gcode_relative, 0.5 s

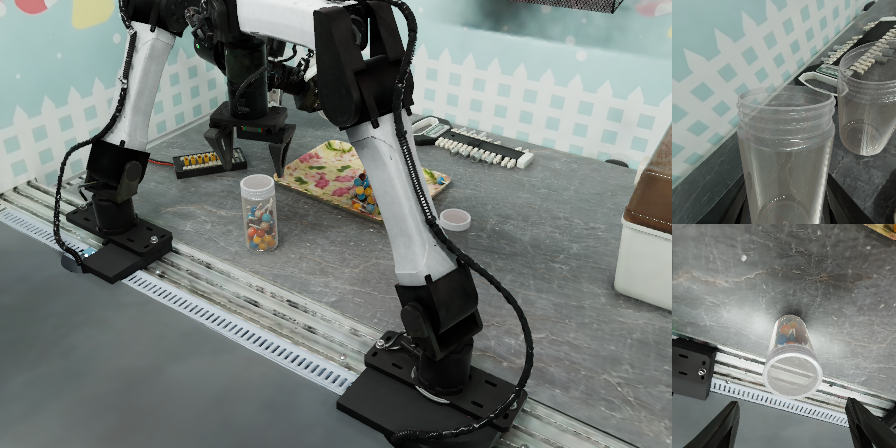R 112 90 156, 0 2 -100, 35 -94 -2, 78. L 552 235 94, 76 -51 -41, -64 -69 -34, 51. Camera -550 -517 629, 69 47 -55, 56 -83 0

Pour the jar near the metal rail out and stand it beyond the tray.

T1 G91 G1 X0.3 Y0.3 Z0.5 A-0.2 B0.1 C-0.1 S77.8
T2 G91 G1 X52.0 Y-20.4 Z-14.7 A-20.0 B-0.5 C0.3 S39.8
